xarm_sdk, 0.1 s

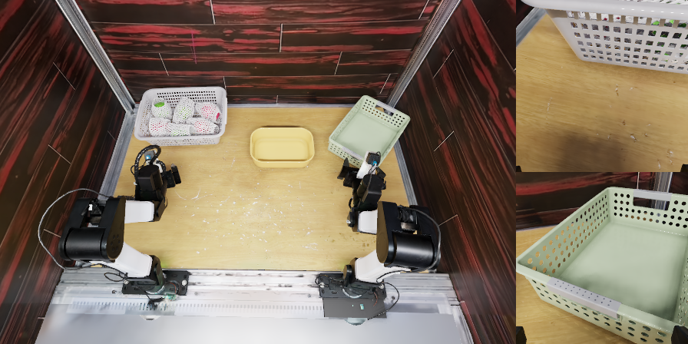R 379 -362 116, 96 -18 -23, -20 -98 -6, 89. L 378 349 68, 84 26 -48, 27 -96 -5, 89. Camera -102 -33 916, 49 2 -87, 2 -100 -2
right.set_servo_cartesian([379.0, -361.8, 115.9, -165.6, -76.1, -25.5])
right.set_gripper_position(850)
left.set_servo_cartesian([378.4, 349.0, 68.5, -173.5, -61.4, 10.1])
left.set_gripper_position(850)

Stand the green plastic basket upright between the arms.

right.set_servo_cartesian([378.0, -364.4, 125.3, -165.9, -75.1, -25.8])
